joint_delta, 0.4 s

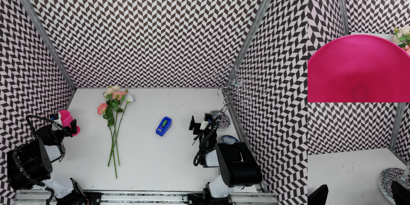R joints 3 89 14 71 7 1, 377 -308 132, 99 -8 -9, -8 -100 -1, 93. L joints 33 89 25 47 24 8, 368 460 108, 95 13 -29, 13 -99 -1, 93. Camera -127 -64 869, 64 2 -77, 1 -100 -2

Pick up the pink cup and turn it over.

L490507496520481486500
